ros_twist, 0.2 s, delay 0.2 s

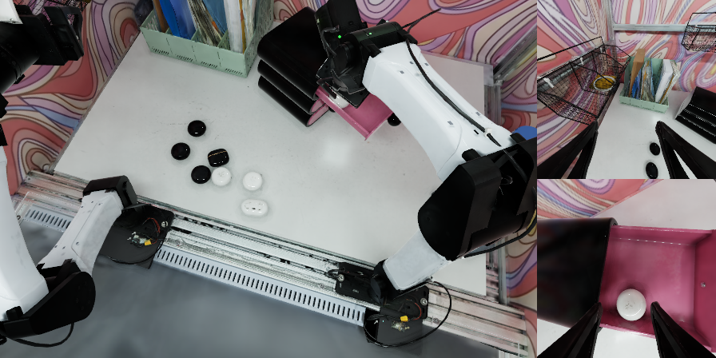R 378 -109 191, 57 -8 -82, -38 -91 -18, 59. L 198 362 387, 93 23 -27, 24 -97 0, 72. Camera -96 -66 696, 38 10 -92, 28 -96 0

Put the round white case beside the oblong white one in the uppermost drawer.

right_twist: {linear: {x: -0.086, y: 0.071, z: -0.048}, angular: {x: -0.06, y: 0.00, z: 0.24}}
right_gripper: {position: 0.059}
left_twist: {linear: {x: 0.000, y: 0.000, z: 0.000}, angular: {x: 0.00, y: 0.00, z: 0.00}}
left_gripper: {position: 0.072}
